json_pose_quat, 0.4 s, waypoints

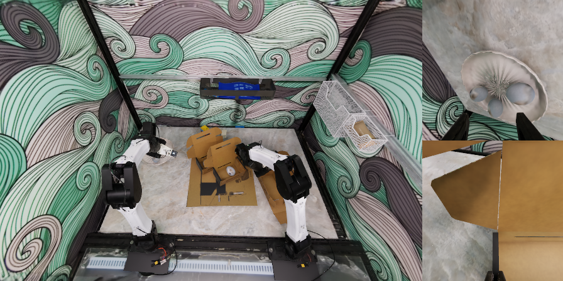R 366 -240 62, 17 -65 -74, -96 -26 1, 6. L 437 345 124, 49 2 -87, -84 29 -47, 51. Camera -139 30 882, 65 4 -76, 5 -100 -1
{"right": {"position": [0.366, -0.240, 0.062], "rotation": [0.222, 0.742, -0.565, 0.285], "gripper": 0.006}, "left": {"position": [0.437, 0.345, 0.124], "rotation": [0.209, -0.579, 0.775, -0.144], "gripper": 0.051}}

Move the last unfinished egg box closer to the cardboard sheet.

{"right": {"position": [0.368, -0.240, 0.058], "rotation": [0.221, 0.741, -0.565, 0.288], "gripper": 0.001}, "left": {"position": [0.466, 0.396, 0.100], "rotation": [0.177, -0.631, 0.747, -0.110], "gripper": 0.050}}
